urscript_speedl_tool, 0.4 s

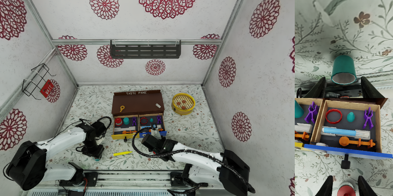R 34 792 334, -13 76 63, 98 0 20, 39. L -319 845 256, -5 98 -21, 96 0 -26, 57. Camera 894, -1 77 64, 100 1 0

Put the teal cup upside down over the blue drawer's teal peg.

speedl(in_tool([0.000, 0.000, 0.000, 0.00, 0.00, 0.00]), a=5) # right
rq_move(147) # right
speedl(in_tool([0.003, -0.001, 0.026, 0.00, 0.00, 0.00]), a=5) # left
rq_move(98) # left
